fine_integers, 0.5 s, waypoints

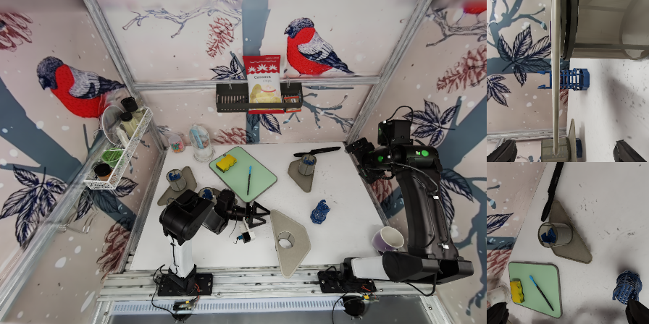R 317 -321 338, 61 2 -79, -69 -48 -54, 88. L 228 -11 93, -8 -99 -15, -4 15 -99, 75. Camera -131 70 880, 65 1 -76, -1 -100 -2
31665,-32149,33755,-23122,13635,-7817,8773,22799,-1061,9306,-430,-23170,19901,7543

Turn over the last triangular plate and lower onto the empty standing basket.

31665,-32148,33754,-23125,13641,-7810,8876,21367,-898,9622,-1615,-22747,20135,7556
